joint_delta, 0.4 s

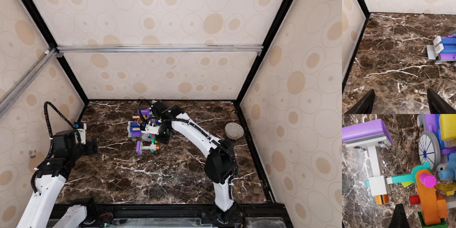R joints 41 113 108 -72 -9 -39, 308 -7 174, 7 27 -96, 98 -17 2, 0. L joints 3 49 45 -37 0 1, 276 326 210, 76 4 -65, 6 -100 0, 74. Camera -109 -58 888, 64 -1 -77, 0 -100 1

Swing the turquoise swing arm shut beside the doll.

R507512466552503509500 L500500500498500498501
